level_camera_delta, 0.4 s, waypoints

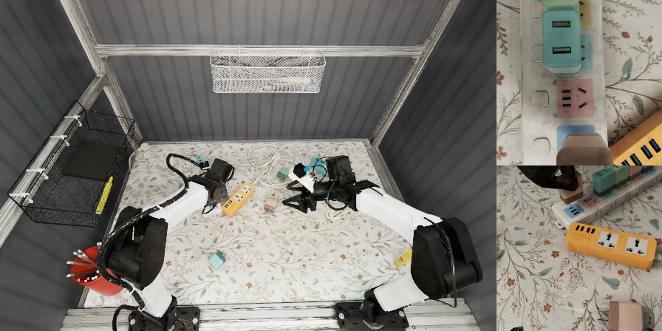R 134 692 445, -86 48 19, 28 11 95, 66. L -131 769 491, -13 86 50, 96 -2 29, 26. Camera 874, 0 77 64, 100 0 0

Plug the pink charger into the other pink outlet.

R500500500500500500499 L489504505501497504475
